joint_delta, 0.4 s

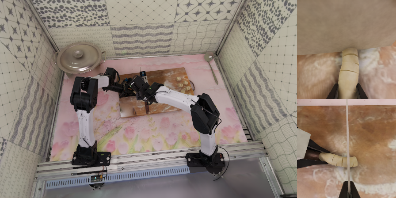R joints 53 111 89 -37 28 35, 352 31 123, 63 8 -77, 16 -99 3, 3. L joints -9 126 79 -29 59 74, 398 97 35, 0 -88 -48, -100 0 0, 23. Camera -185 20 944, 51 -1 -86, 1 -100 2

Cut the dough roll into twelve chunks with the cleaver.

R498501481520498497497 L500500500500500500499
